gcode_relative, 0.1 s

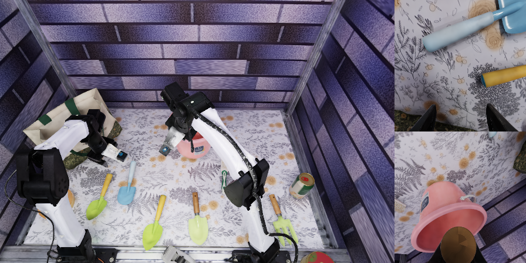R 367 -14 261, 38 21 -90, 43 82 37, 22. L 360 297 85, 4 -9 -100, -93 37 -7, 60. Camera -142 -85 881, 64 1 -77, 1 -100 0

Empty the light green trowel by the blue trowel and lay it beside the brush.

T1 G91 G1 X6.1 Y0.4 Z-0.5 A3.1 B0.6 C-2.3 S0.0
T2 G91 G1 X0.0 Y0.0 Z0.0 A0.0 B0.0 C0.0 S60.3
